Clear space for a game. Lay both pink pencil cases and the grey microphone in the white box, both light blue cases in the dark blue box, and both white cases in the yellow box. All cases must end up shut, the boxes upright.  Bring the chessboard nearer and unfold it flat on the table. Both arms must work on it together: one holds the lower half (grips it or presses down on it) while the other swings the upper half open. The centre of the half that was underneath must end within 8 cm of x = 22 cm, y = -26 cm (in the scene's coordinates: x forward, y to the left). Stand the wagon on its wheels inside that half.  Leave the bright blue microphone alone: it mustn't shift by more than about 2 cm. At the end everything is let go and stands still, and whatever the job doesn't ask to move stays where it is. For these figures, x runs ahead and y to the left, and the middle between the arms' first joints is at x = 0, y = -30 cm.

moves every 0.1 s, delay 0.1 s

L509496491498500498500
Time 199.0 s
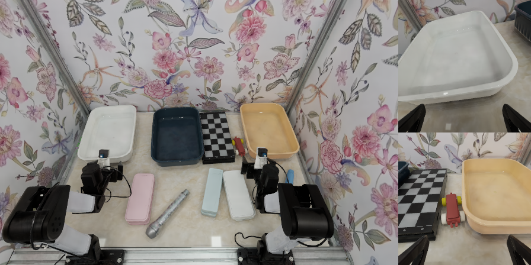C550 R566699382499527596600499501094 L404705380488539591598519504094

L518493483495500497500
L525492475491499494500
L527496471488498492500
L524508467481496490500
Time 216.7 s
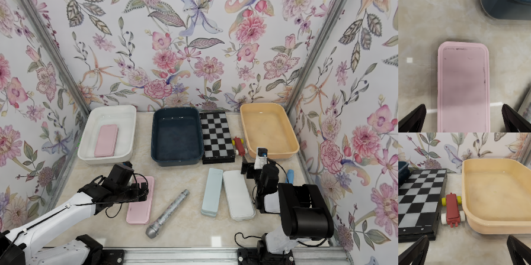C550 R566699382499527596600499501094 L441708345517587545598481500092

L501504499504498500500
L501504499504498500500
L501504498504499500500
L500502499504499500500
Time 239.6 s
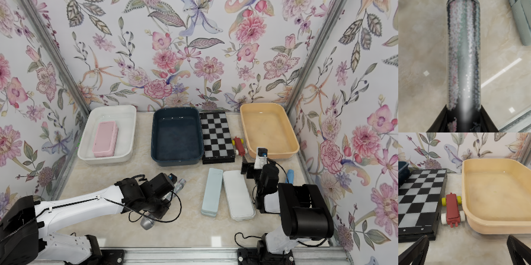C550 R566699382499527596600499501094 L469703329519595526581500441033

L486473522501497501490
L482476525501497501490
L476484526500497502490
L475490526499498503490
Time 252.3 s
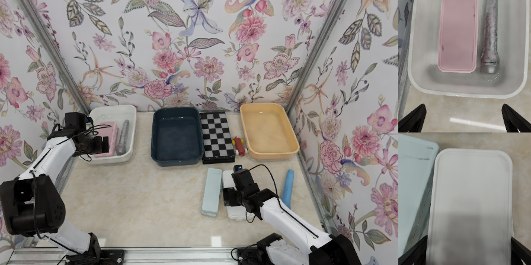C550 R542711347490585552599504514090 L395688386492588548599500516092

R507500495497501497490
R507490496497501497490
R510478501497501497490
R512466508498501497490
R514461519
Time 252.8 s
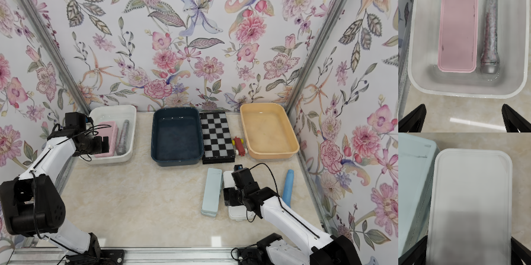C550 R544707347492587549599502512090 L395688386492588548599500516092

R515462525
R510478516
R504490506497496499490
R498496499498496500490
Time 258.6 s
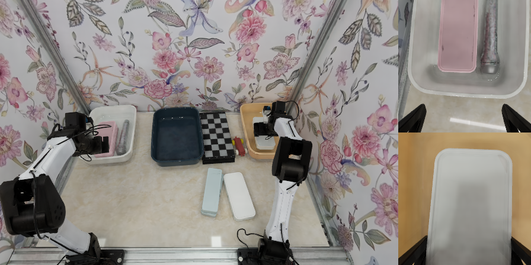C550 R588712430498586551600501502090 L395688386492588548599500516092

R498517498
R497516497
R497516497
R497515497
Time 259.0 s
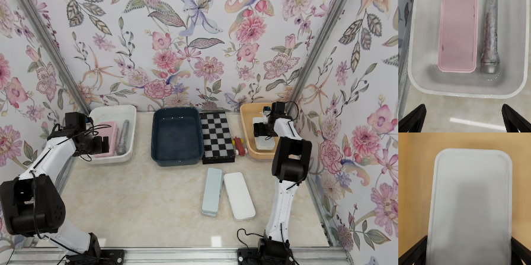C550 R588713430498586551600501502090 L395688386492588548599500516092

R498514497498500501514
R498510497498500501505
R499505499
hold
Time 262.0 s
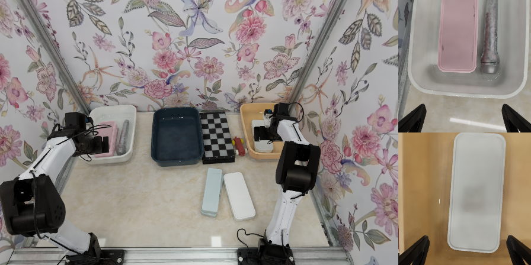C550 R583704412495589545600505503093 L395688386492588548599500516092

R475477468506497503500
R476476469507497504500
R476478469507497504500
R476479470507497504500
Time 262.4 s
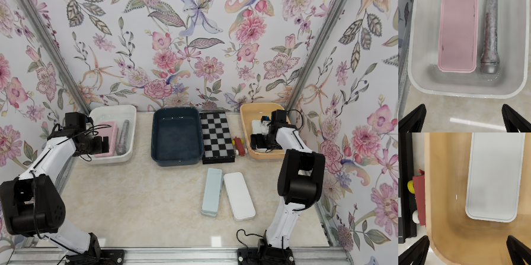C550 R576702400491589544600508505093 L395688386492588548599500516092

R475482469506496504500
R475484468506496504500
R476485468506496504500
R476486467506497504500
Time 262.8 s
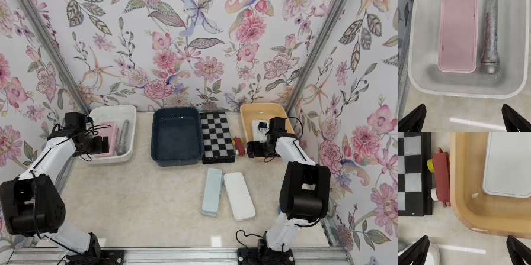C550 R569701388486589544599511508093 L395688386492588548599500516092

R476488467505497505500
R476489467505497505500
R476491466505497505500
R476493466504497505500
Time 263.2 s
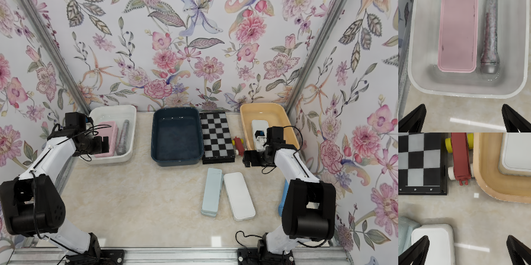C550 R563700376482588545598515511093 L395688386492588548599500516092

R476495466504497504500
R476497466504497504500
R476501464503497504500
R477502465503498504500
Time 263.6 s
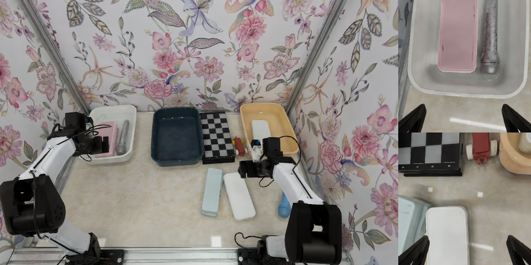C550 R556701364478587544597518514093 L395688386492588548599500516092

R484500478504499504500
R487502481503499503500
R488505483503499503500
R487507481503499502500
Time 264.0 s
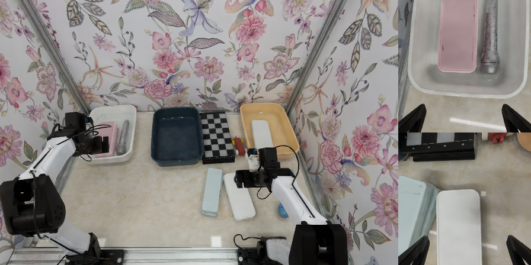C550 R552703357475586544597520515093 L395688386492588548599500516092

R490503487504499502500
R493503493504500502500
R496504497505500501500
R495506497504500501500
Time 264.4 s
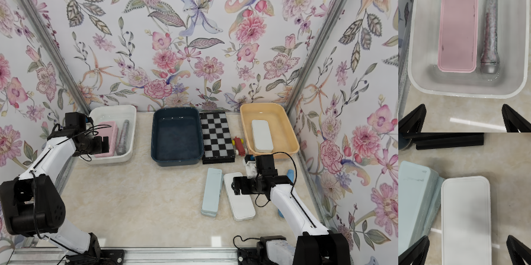C550 R549706352473586543596522516093 L395688386492588548599500516092

R496505497504500501500
R496503499505500501500
R497503499505500500500
R496503499505499500500
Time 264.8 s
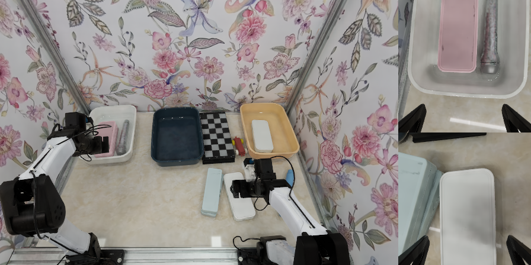C550 R548709350473586543596523516093 L395688386492588548599500516092

R497502500505499500500
R498499501505500500500
R499497502505500500500
R499496502505500500500
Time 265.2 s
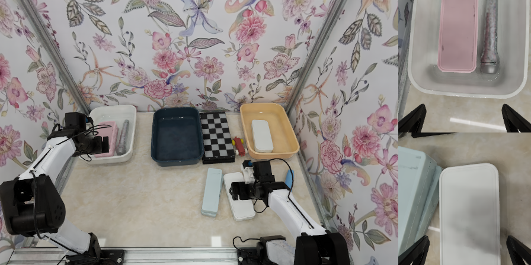C550 R548710350472586543596523516093 L395688386492588548599500516092

R500496502505500500500
R500497501504500500500
R500497501503500500500
R500498501
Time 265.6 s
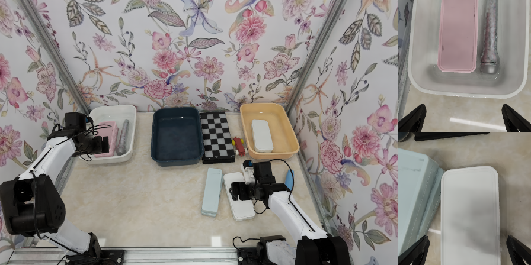C550 R548710350472585545596523517093 L395688386492588548599500516092

hold
hold
hold
hold
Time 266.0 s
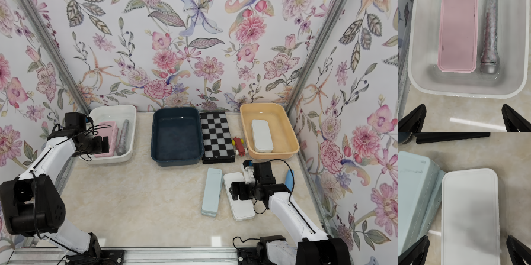C550 R548709350472584546596522517093 L395688386492588548599500516092

R500506500
R501511499
R501516499
R500517500
R499513502
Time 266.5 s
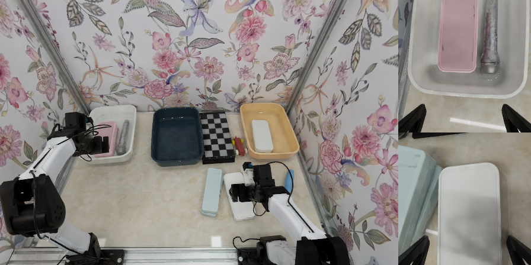C550 R548713349472585546596522517093 L395688386492588548599500516092

R498510503
R497506504
R495505502
R495505501500500499500
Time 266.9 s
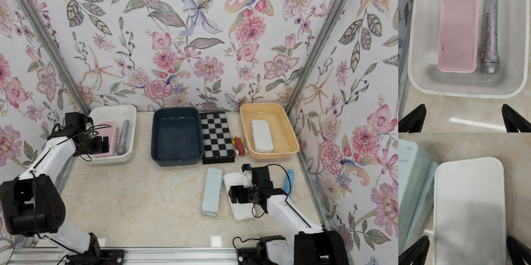C550 R547716350472584546596522517093 L395688386492588548599500516092

R496505500500500498500
R498506500500501495500
R500508500500501492500
R501510500501501490500
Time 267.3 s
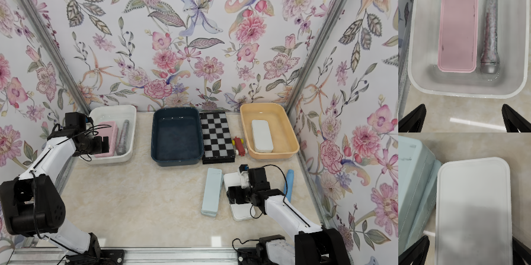C550 R545716349475584547596518519093 L395688386492588548599500516092

R503511501501502488500
R506512501501502487500
R507511502502502487500
R508508502501503490500
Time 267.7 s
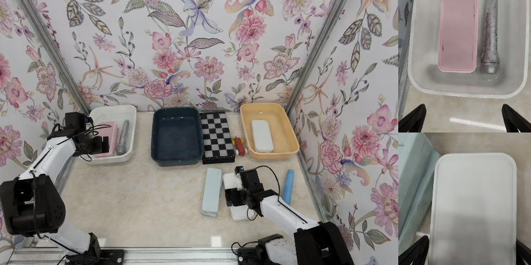C550 R544719349484586548598507520093 L395688386492588548599500516092

R507505502501503494500
R506502503501503497500
R504502502
R503502501499501498460
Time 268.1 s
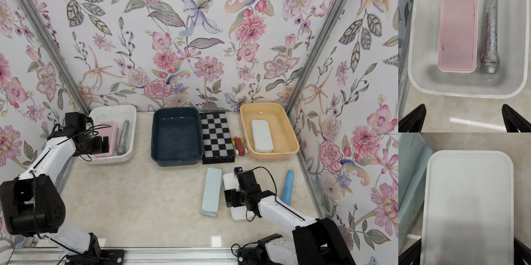C550 R545720349488586550598503519093 L395688386492588548599500516092

R503502501499501498460
R503502500499501498460
R503502500499501498460
R503502500499501498460
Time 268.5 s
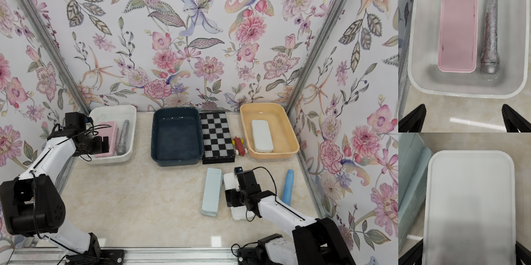C550 R545720350488586550598503519088 L395688386492588548599500516092

R503492500
R503481501
R505468504
R505456508
R503463509
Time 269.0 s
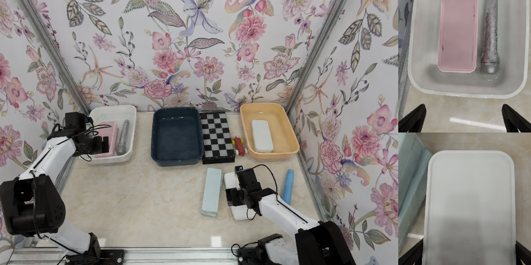C550 R546714350490587549598501518088 L395688386492588548599500516092

R502478504
R502493498
R502496497
R501494500
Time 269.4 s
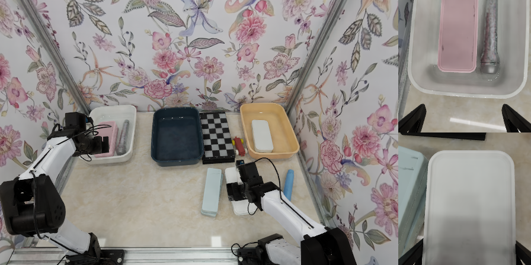C550 R547711351491587548598501517088 L395688386492588548599500516092

R500493502
R499492503
R498492504
R498493505
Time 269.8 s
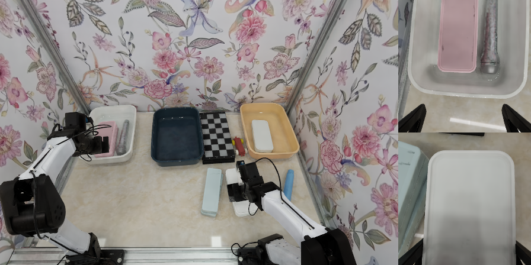C550 R547710351491587548598500518088 L395688386492588548599500516092

R498496503
R499498501
hold
hold
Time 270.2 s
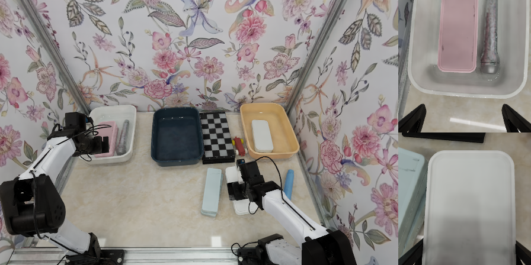C550 R547709351490587549598500518088 L395688386492588548599500516092

hold
hold
R502488505
R505475510500501500490
R509468519
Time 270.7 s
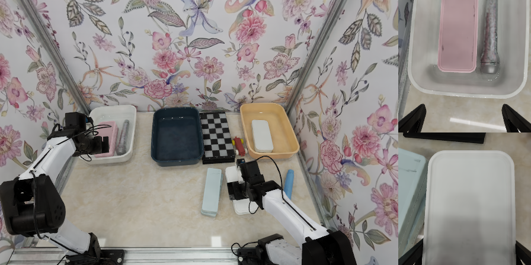C550 R547705353490586550598501518088 L395688386492588548599500516092

R512471523499501500490
R515482523496501499490
R515490522495500499490
R515491523495500499490
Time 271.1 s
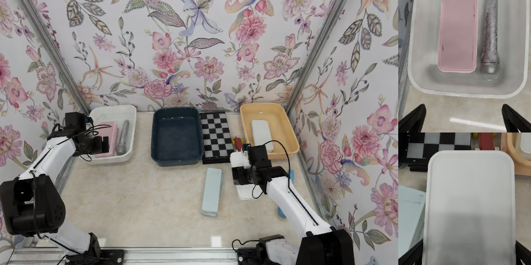C550 R552694363492585552599501514088 L395688386492588548599500516092

R514490526496499500490
R514490529497500500490
R514492530
R514493530497500500490
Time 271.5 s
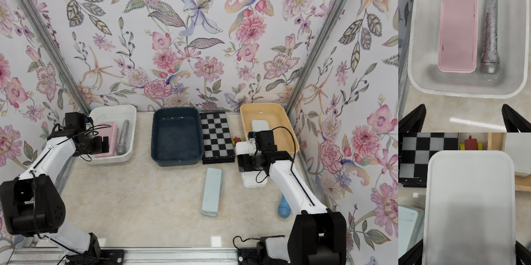C550 R558688374493585552599501511088 L395688386492588548599500516092

R515494530497500500490
R515494531497501500490
R515496531497501501490
R515497531496501501490
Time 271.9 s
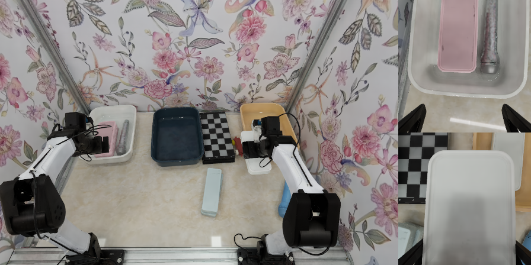C550 R564684385495585553600500509088 L395688386492588548599500516092

R516498531496501501490
R516499531496501501490
R515500531496501501490
R515503531496502501490
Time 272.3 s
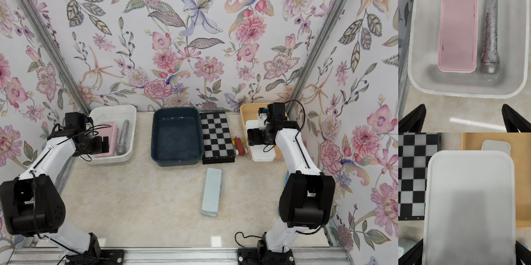C550 R570679397496585553600501506088 L395688386492588548599500516092

R515505531496502501490
R516508531496502501490
R517510532495502501490
R517514533495502501490
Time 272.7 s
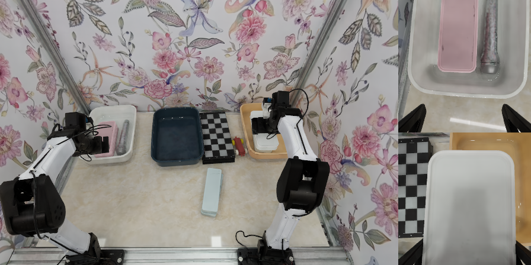C550 R576677409498585553600500503088 L395688386492588548599500516092

R516518532495502501490
R515524530495502502490
R515528529495501502490
R514535527495501502490
